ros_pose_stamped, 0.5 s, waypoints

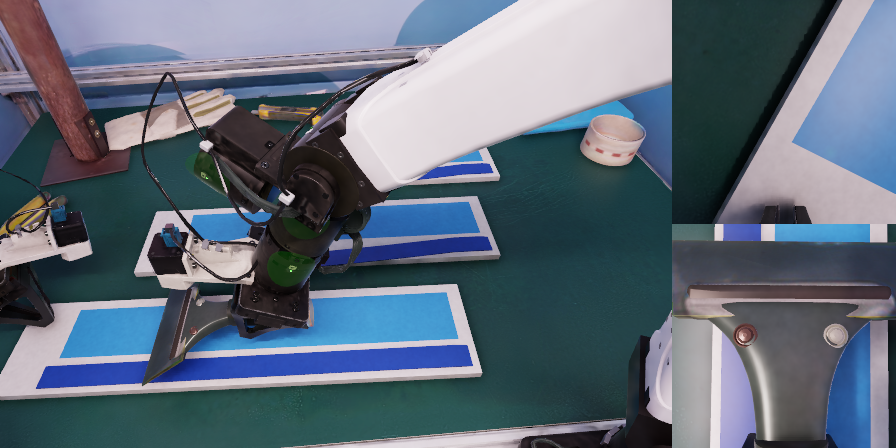R 164 54 60, -1 46 -89, 100 -3 -2, 28. L 211 317 25, -1 -29 -96, -87 -47 15, 9. Camera -98 -37 462, 70 -2 -71, -6 -100 -3
right_pose: {position: {x: 0.1638, y: 0.0536, z: 0.0599}, orientation: {x: -0.698, y: -0.676, z: -0.161, w: 0.171}}
right_gripper: {position: 0.0284}
left_pose: {position: {x: 0.2115, y: 0.3175, z: 0.0249}, orientation: {x: 0.856, y: -0.496, z: 0.069, w: 0.128}}
left_gripper: {position: 0.0087}

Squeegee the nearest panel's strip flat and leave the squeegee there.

right_pose: {position: {x: 0.1634, y: 0.0529, z: 0.0524}, orientation: {x: -0.698, y: -0.675, z: -0.163, w: 0.175}}
right_gripper: {position: 0.0220}
left_pose: {position: {x: 0.2095, y: 0.3270, z: 0.0165}, orientation: {x: 0.857, y: -0.501, z: 0.048, w: 0.109}}
left_gripper: {position: 0.0083}
